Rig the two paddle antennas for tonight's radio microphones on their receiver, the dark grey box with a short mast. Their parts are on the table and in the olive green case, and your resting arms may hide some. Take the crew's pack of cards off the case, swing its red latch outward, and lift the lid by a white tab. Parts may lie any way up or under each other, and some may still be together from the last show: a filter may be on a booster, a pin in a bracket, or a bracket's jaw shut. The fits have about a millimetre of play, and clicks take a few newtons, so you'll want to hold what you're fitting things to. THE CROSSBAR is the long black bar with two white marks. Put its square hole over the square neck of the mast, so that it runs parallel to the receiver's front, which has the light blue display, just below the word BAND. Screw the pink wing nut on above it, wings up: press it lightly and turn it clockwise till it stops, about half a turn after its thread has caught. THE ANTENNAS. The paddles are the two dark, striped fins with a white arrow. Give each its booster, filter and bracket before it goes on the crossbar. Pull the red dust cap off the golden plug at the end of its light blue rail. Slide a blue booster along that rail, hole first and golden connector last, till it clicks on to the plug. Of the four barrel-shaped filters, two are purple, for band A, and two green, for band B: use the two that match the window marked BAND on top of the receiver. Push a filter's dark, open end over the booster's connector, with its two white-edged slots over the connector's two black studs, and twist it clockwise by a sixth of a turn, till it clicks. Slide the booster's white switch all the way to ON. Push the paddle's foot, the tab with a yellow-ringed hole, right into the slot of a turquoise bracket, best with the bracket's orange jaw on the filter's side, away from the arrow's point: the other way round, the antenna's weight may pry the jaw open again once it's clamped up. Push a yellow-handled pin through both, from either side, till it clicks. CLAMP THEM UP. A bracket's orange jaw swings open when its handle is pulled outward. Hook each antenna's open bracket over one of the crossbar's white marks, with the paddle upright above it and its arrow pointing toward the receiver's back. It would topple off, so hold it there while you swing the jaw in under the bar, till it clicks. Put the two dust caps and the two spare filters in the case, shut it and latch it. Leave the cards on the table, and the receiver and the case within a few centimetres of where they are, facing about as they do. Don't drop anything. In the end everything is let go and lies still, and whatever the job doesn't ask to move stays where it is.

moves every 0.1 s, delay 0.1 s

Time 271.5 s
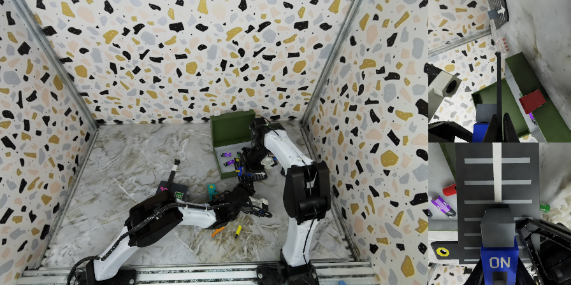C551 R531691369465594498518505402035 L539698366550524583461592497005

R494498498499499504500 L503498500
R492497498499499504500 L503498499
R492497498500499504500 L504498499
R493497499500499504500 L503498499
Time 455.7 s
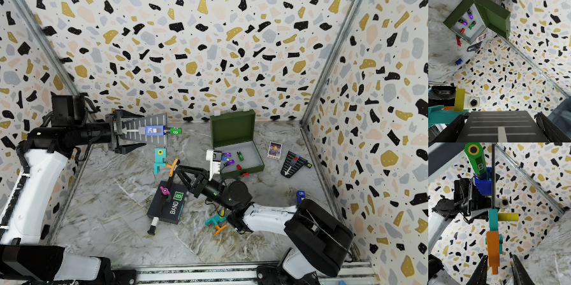C551 R473643344415468542508571570027 L448623364580540545495430571077

R498488507501504504500
R496488507501503503500
R494490508500503502500
R496493508500503501500
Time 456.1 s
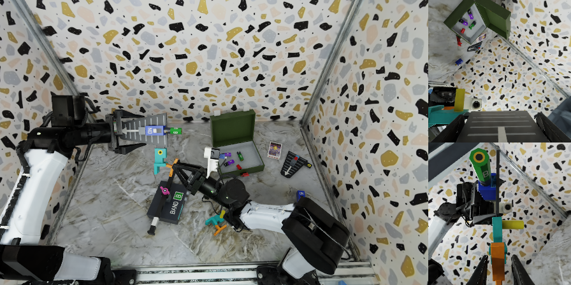C551 R472639345417465542507570571027 L448623364580540545495430571077

R499497506500503500500
R501501505499503500500
R502502505499503500500
R502502505499503500500
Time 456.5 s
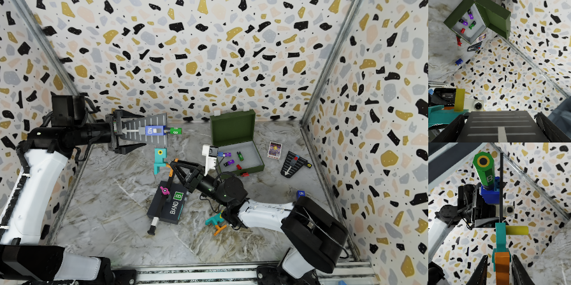C551 R470638345417464542506570571027 L448623364580540545495430571077

R502502505
R501502504
R501501503
R501501501500501500494
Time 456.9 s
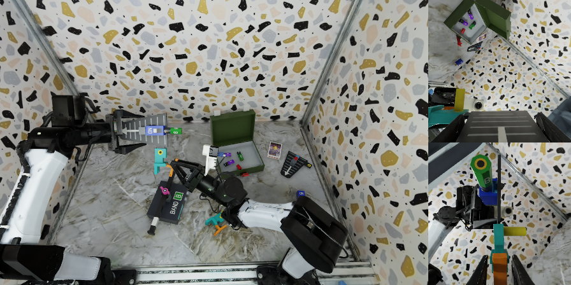C551 R471638346418464544507570571027 L448623364580540545495430571077

R501500500500500500494
R500500500501500500488
R500500500501500500488
R500500500501500500490
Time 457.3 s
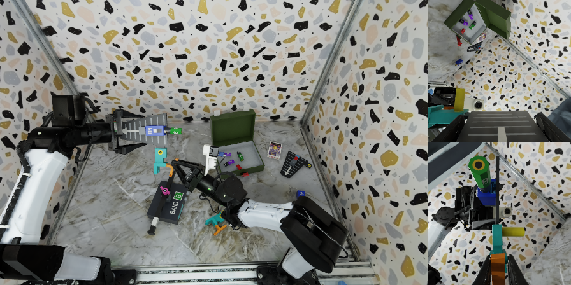C551 R471638347418464545508571570016 L448623364580540545495430571077

R500500500500500500492
R500500500500500500495
R500500500500500500495
R500499500500500500504
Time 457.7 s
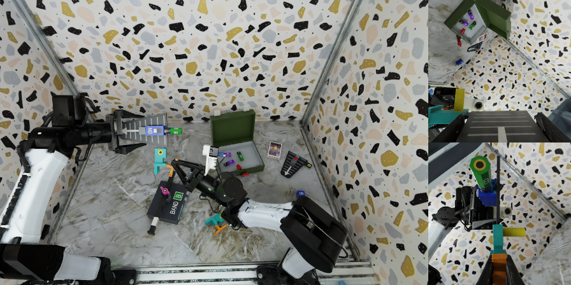C551 R471638347418464545508570571014 L448623364580540545495430571077

R500499500
hold
hold
R500499501500495495500
R499498502499491490500
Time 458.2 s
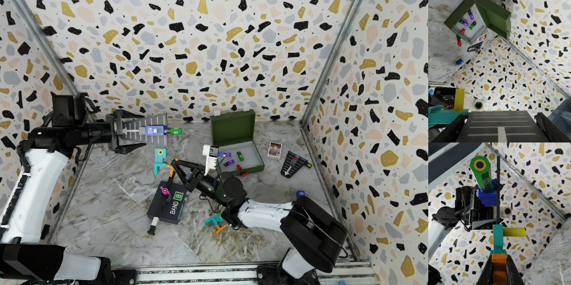C551 R471638347418464545508570571014 L448623364580540545495430571077

R497497501499486486500
R497498499498484484500 L502499499
R497498498498483483500 L502500498
R496500498497483483500 L502501498
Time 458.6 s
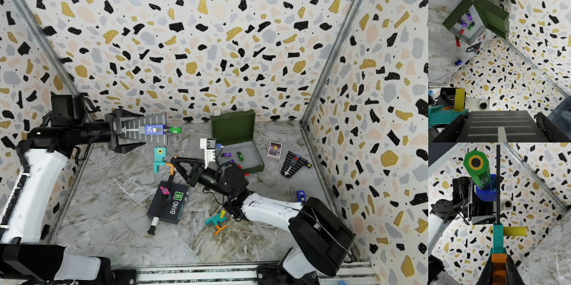C551 R470637348410474535508570571014 L448623365580540546495429570077

R496500497497483482500 L502502498
R496500496496483483500 L502502498
R498501495497487487500 L502501497
R499501494498492492500 L503501497
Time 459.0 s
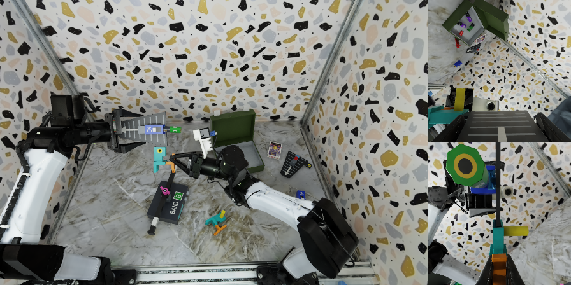C551 R469636349403490521508570571014 L447623365579540546495429570077

R500501493499495496500 L503501497
R501501494499497498500 L503500498
R501500495499498499515 L502499498
R501500495499498499515 L502499499
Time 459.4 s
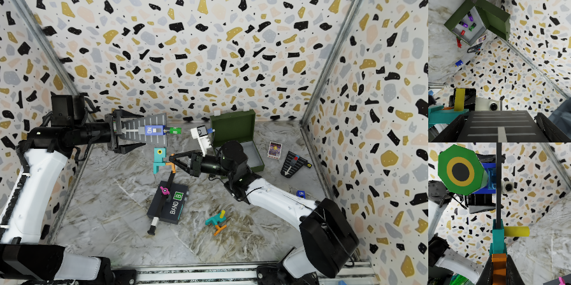C551 R469637349402494517508570571015 L448623364579541545495430571077

R501499496499499499511
R501497497 L496499503
R501497498 L495499503
R501497499 L495500503
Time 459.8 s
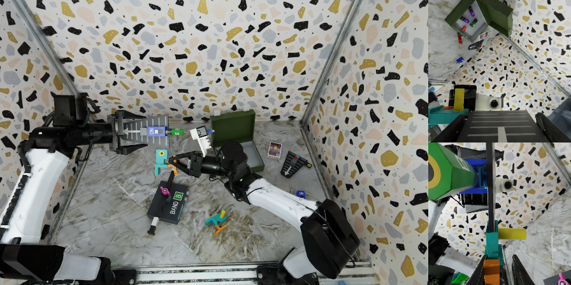C551 R469637348401496516508571570028 L450623363581540543496431572077

R501497499 L496500503
R500497499 L497500503
R500497499 L497500503
R500497499 L498500502
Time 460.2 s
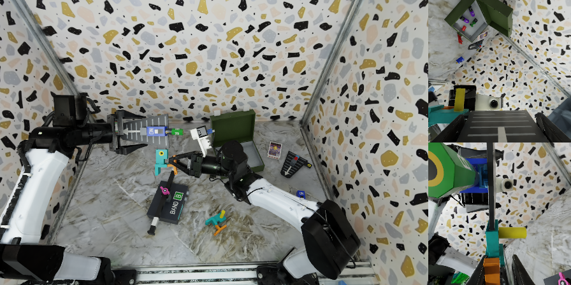C551 R469637348401496516508571570028 L449623363581540543496431572077

R501497500 L498500502
R501497500 L499500502
R500498500 L499500502
hold
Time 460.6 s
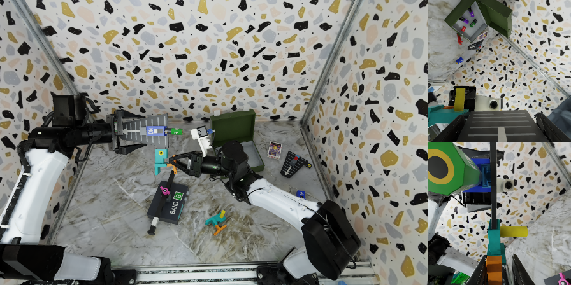C551 R469637348401495516508571570028 L449623364581540544496431572077

hold
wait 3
R512500499
R523500497
R535508498496500499500
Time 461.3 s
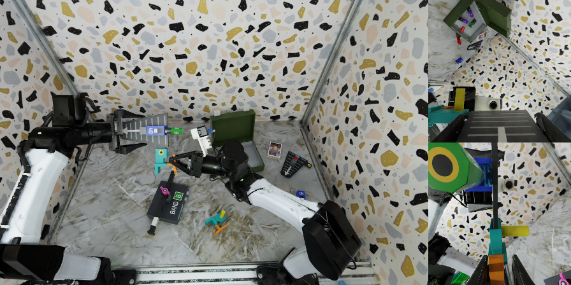C551 R470636348401495516508571570028 L449623364581540544495430571077

R541518502491500497500
R529523503490499496500
R516534510482498494494 L499507509506500500490
R507543516475498492494 L498513518512501499490
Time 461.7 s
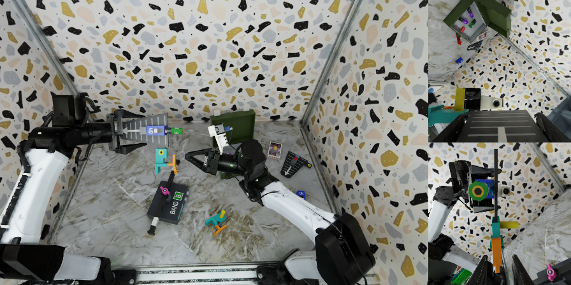C551 R482635349402494519509571570027 L449623364581539544495430571077

R504551524469500491488 L497519524519503499490
R501555530466502490488 L497517526525504499490
R500552530466502491490 L499510525530506499490
R501548528467503492492 L500505523534507498490
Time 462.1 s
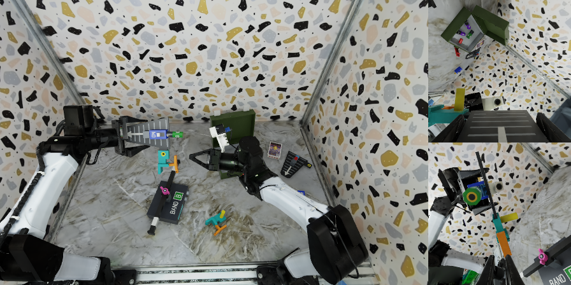C551 R483645356402505521516584552012 L447635371580536548495424565077

R503548527467503493494 L500501522536508498490
R504549525466504493495 L500501522536508499490
R505550523466504493500 L500503523536508499490
R506551521466504493500 L499508524535507500490
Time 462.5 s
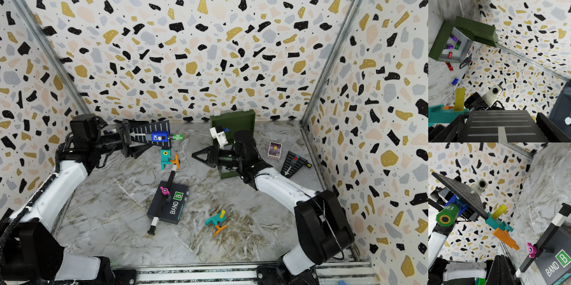C551 R483656365404517523523593527000 L446642378583521552496410544077

R501552520466504494500 L499519520534507500490
R497552518467504495504 L498521514532506501490
R496544512473503496500 L499512508527505501490
R490535507480502497500 L500506503522504501490
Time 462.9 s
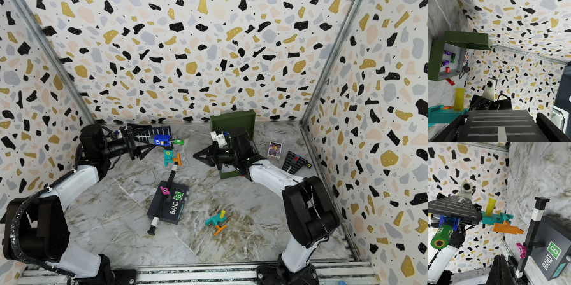C551 R483667372406528521529596501000 L446653384585509551496403523077

R486527504487501498500 L501501500518503501490
R483523505490501498500 L500505499514502501490
R483522504492501498500 L500510500509501501490
R487519503494501498500 L499509502507500501490
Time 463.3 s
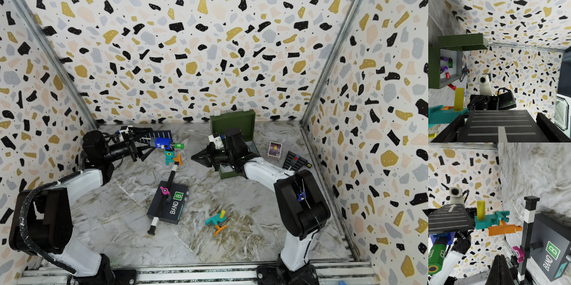C551 R480673374407532520530595490000 L446655384587502549496401510076

R493515503495501499500 L499509502505500501490
R496513502496501499500 L499509502504499501490
R497512502496501499500 L499511502503499501490
R497512502496500499500 L498513502
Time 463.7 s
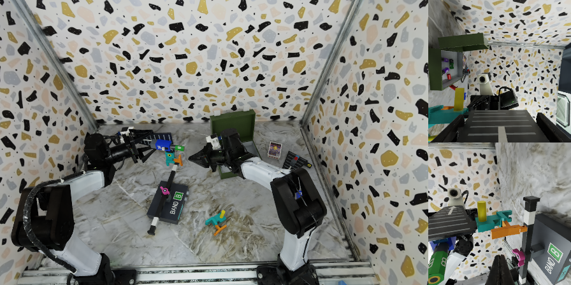C551 R478674375407532520531595488000 L446657384587500549496400507076

R497512501496500499500 L498514503
R497513501496500499500 L498513503
R498512499497500499500 L499509503
R499508499 L499506503
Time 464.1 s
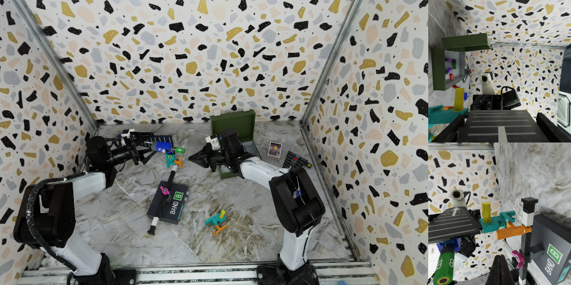C551 R478676375408533519531594486000 L446660384587500549496400507076

R500503499 L499504502
R500502499 L499504502
R501503499 L499505502
R501503499 L499505502
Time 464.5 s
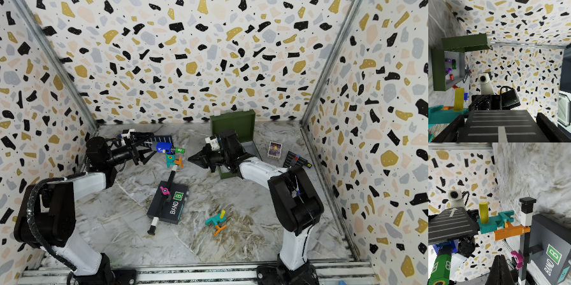C551 R477676375408533519531594486000 L446660384587500549496400506076

R501503499 L499505502
R501504499 L499503502
R501503499 L499501502
R501503499 L499500502
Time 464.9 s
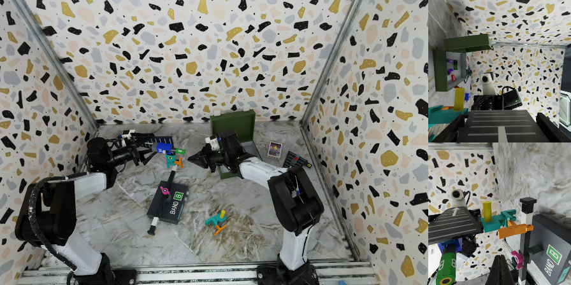C551 R477676375408533519531594486000 L446661384587500549497400505076

R501503499
R501503499
R500502499
hold
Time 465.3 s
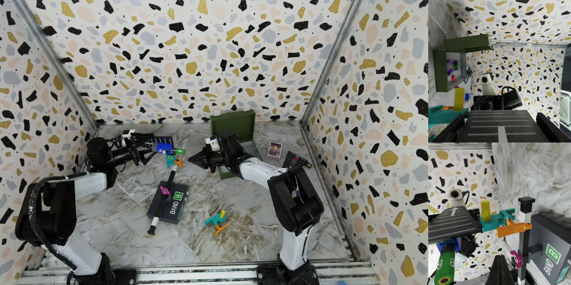C551 R477677375408533519531594486000 L446661384587500549497400505076

hold
hold
L501505499
L501510497
L502515497
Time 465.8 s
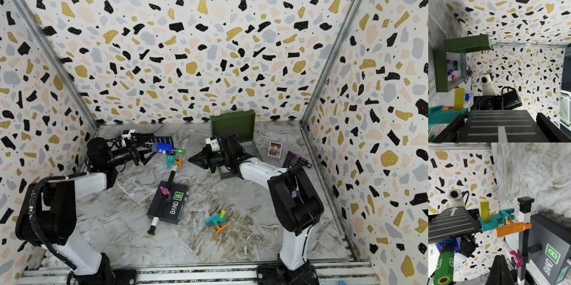C551 R477677375408534519531594485000 L446662384587500549497400504076

L502516498
L502511499
L504506499
L506503497
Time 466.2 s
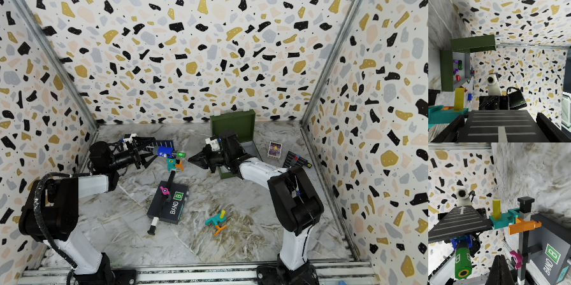C551 R477677375408534519531594486000 L446667384587501549497400506076

L508504497
L508506497
L508507497
L507508497
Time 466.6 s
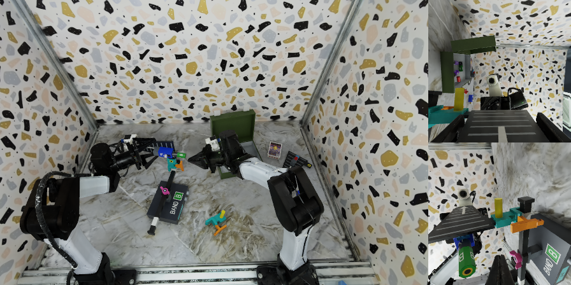C551 R477677375408534519531594486000 L446668384587500550497400505076

L506505498
L505504498
L505504498
L505504498
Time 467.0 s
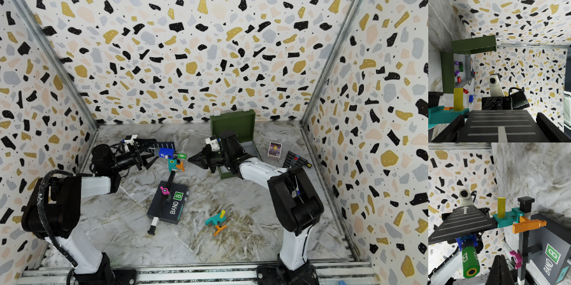C551 R477677375408534519531594486000 L447668384586499550497400503076

L505504497
L505504497
L504504498
L503503499
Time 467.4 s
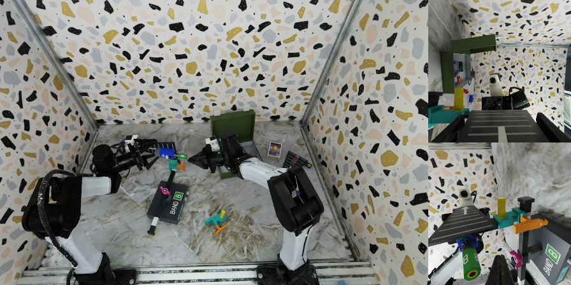C551 R477677375408534519531594486000 L447668384587499550497400503076

L502503499
L501503499
L501503499
L501503499
L501503499
L501503499
L501503499
L501503499
L501503499
L501503499
L500503499
R492504504500498500500 L500503499
R484509507500496499500 L500503500
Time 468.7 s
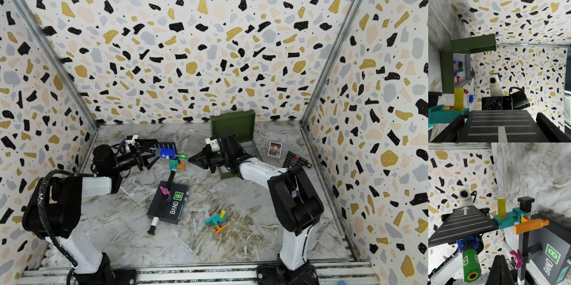C551 R477677375408534519531594485000 L448668384587499550497400503076

R477511510500494499500 L500503500
R473505512502494500500 L500503500
R477499509503495501500 L500502500
R481497505502497501500 L500502500
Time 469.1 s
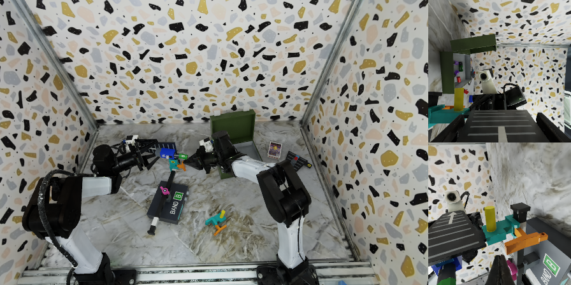C551 R471684378408536515534593485000 L448669384587499550497400503076

R488495503502498501500 L500502500
R493492504 L500502500
R496494506503500502500 L500502500
R497498506503500502500 L500502500
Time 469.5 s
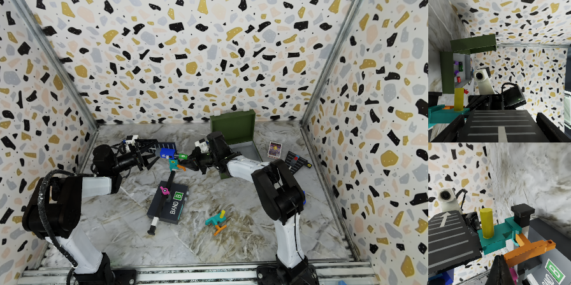C551 R467685377408536512534593486000 L448669384587499550497400503076

R500504506 L500502500
R504510504 L500502500
R506517502
R507523500 L500502500
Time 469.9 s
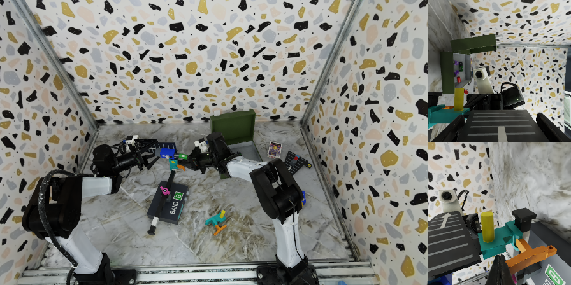C551 R467686378407534513533594488000 L448669384587499550497400503076

R504526500
R502524502
R499521503
R498519503
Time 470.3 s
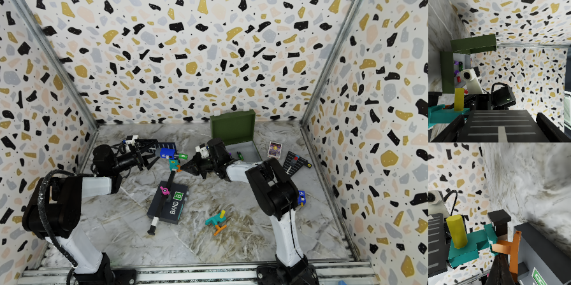C551 R467695377407535513534593487000 L448669384587499550497400503076

R498512502
R500510501500500500500
R502510500498500499500
R503513499497501498500
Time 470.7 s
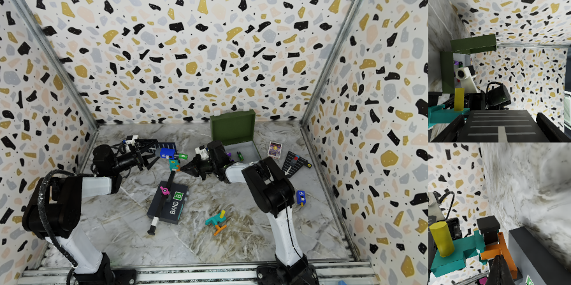C551 R467698378407534513533594489000 L448669384587499550497400503076

R504516498495501497500
R504518498494501496500 L498502500500500498490
R505521497494501496500 L497503501500500497490
R505521497494501496500 L497502501500500497490
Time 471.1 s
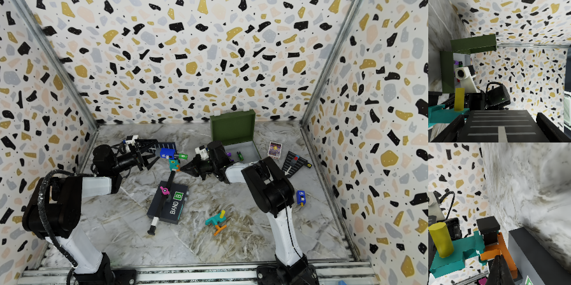C551 R467698378407534513532594489000 L448669384586499550497400504076

R505520497494501496500 L495503501501500496490
R505520497493501495500 L494503501501500495490
R505520497493501495500 L493503501502500494490
R505521497493502495500 L492503501502500493490
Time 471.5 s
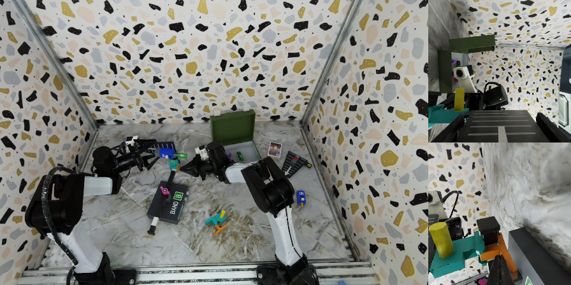C551 R467698378407533513532594490000 L447669384587496550493400505076

R505521496493502495500 L493502501502499495490
R505521496493501495500 L495501500502499497490
R505520496493501495500 L497501499
R505520496493501495500 L497501500
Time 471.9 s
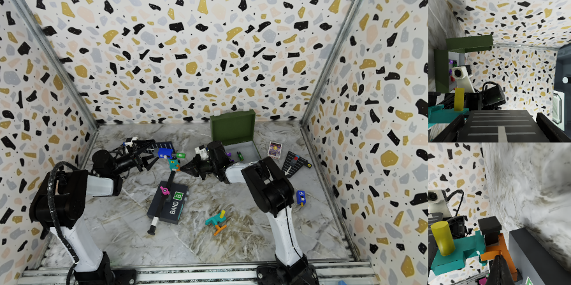C551 R466698378406533513532594490000 L446670384586492550488401505076

R505520496493501495500 L497501500
R505520496493501495500 L497501500
R505519497493501496500 L497501500
R505519497493501496500 L498501500
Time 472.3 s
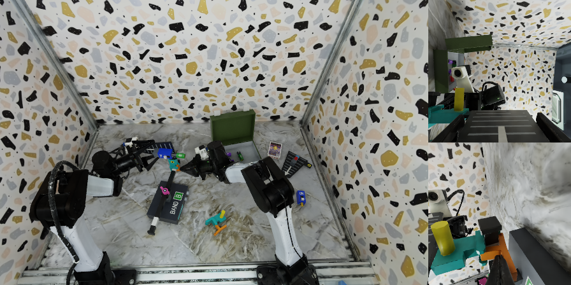C551 R466698378406533513532594491000 L445670384586491550488401504076

R504519496493501496500
R504519495493501496500
R504519496493501496500
R505519496493502496500
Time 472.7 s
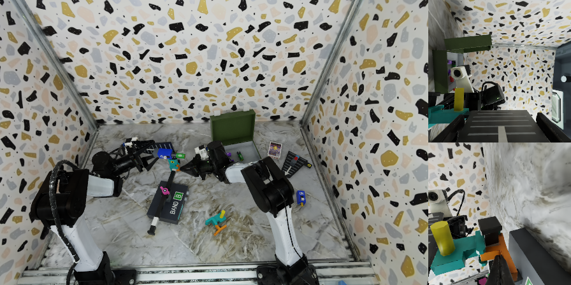C551 R466698378406533513532594491000 L445670384586491550487401503076

R504518496493501496500
R505518495493501496500
R505518495493502495500
R504518495493501495500
R505518495493501495500
R505518496493502495500 L504497500500500505490
R505518495493502496500 L509494499501500509490
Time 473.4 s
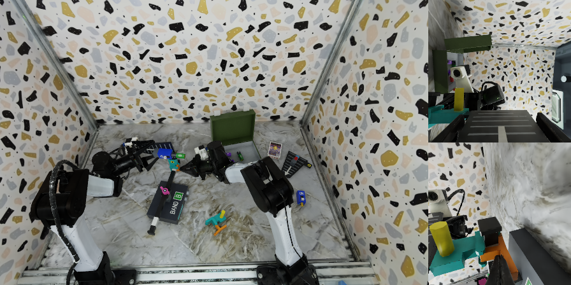C551 R466698378406532513531594491000 L445670384586491550488401503076

R502507497496501498500 L507494499501500509490
R500495500500500500500 L504496501501500506490
R509490499 L502497501501500503490
R516487498 L501498501
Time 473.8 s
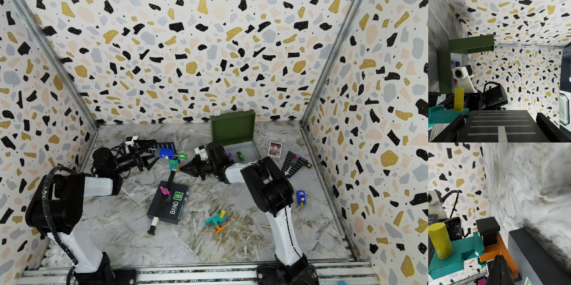C551 R466699378406533513532594491000 L447669384586496550493400503076

R520484495 L501497501
R519485496 L501497501
R517482498 L500497501
R514479499503499502500 L500497501
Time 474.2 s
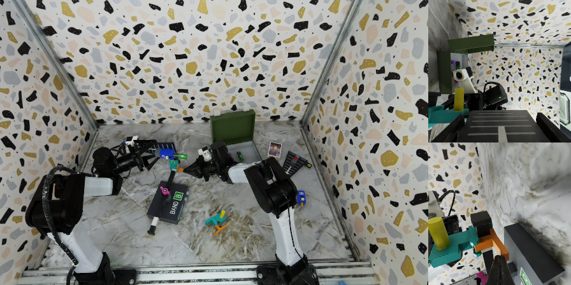C551 R470700377407536512534593487000 L447669383586496550494400503076

R514477499504499502500 L500497501
R508461505510498506500 L500497501
R504449509515498509500 L500497501
R502444509517497510500 L500497501
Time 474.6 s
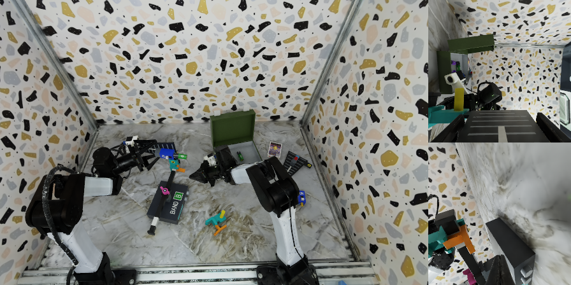C551 R476707374411544509541588475000 L447669384586496550494400503076

R502441509518497511500 L500497501
R500439510518496511500 L500497501
R497439510518496511500 L500497501
R494441510518496511500 L500497501
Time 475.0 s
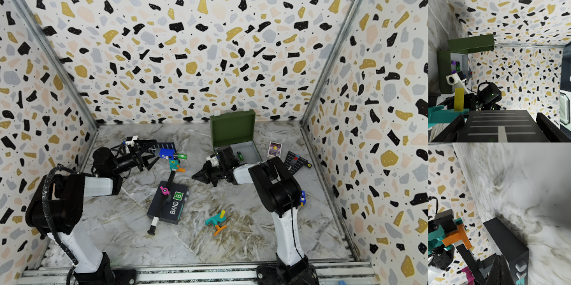C551 R479708374411545510541587474000 L447669383586496550494400503076

R493441509518495512500 L500497501
R492441510518495512500 L500497501
R492441510518496512500 L500497501
R493444510518496511500 L500497501
